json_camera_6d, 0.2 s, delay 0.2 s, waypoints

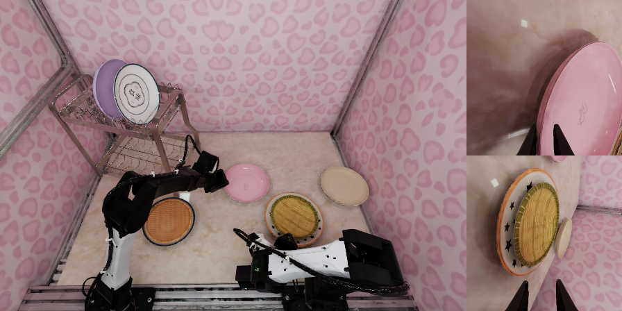R 179 277 769, 41 -27 87, 21 -90 -37, 26. L -35 119 1004, 51 21 84, 81 -44 -38, 19. Camera 873, -1 -64 -77
{"right": {"position": [0.179, 0.277, 0.769], "rotation": [-0.889, -0.333, 0.313, 0.208, -0.905, -0.372], "gripper": 0.026}, "left": {"position": [-0.035, 0.119, 1.004], "rotation": [-0.284, -0.875, 0.393, 0.814, -0.437, -0.384], "gripper": 0.019}}

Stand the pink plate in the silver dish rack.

{"right": {"position": [0.180, 0.276, 0.770], "rotation": [-0.890, -0.325, 0.319, 0.199, -0.908, -0.370], "gripper": 0.026}, "left": {"position": [-0.033, 0.121, 1.002], "rotation": [-0.283, -0.882, 0.377, 0.821, -0.426, -0.380], "gripper": 0.015}}
